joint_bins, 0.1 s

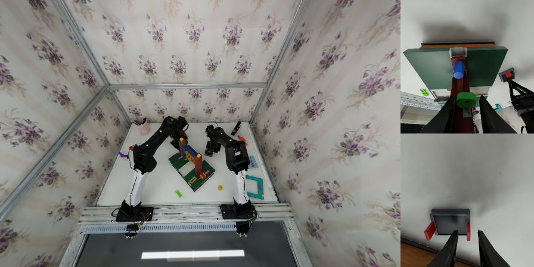R joints 17 125 98 -62 2 34, 402 -179 35, 4 -1 -100, -29 -96 0, 28. L joints -31 136 139 -93 14 -71, 367 41 135, -12 -21 -97, 66 -75 8, 37. Camera -128 -71 883, 65 -1 -76, -2 -100 0

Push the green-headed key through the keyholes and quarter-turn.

128 128 128 128 128 129 88 128 127 128 130 120 127 111
